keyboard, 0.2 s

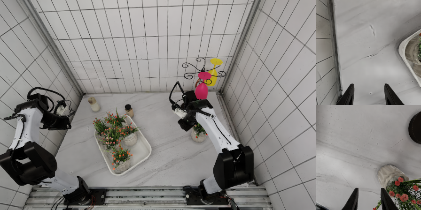R 123 688 441, -13 96 26, 76 -8 65, 33. L -530 670 433, 0 97 25, 100 0 0, 42. Camera 862, -3 76 65, 100 4 0

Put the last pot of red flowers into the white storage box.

R> d48 f7 w22 e4 l2
